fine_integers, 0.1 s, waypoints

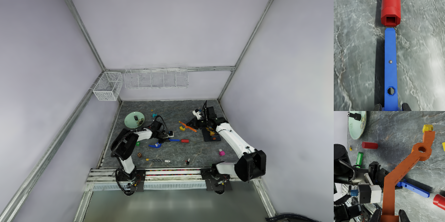R 297 -124 204, 28 72 -63, 7 -67 -74, 18. L 256 27 28, -3 -71 -71, -100 5 0, 18. Camera -108 38 889, 62 0 -78, -2 -100 -1
29741,-12367,20392,-22807,638,-3701,1777,25597,2694,2794,17142,-17931,7095,1775

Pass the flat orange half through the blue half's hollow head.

29727,-12370,20408,-22807,639,-3699,0,25115,3002,5285,17101,-17975,7182,0
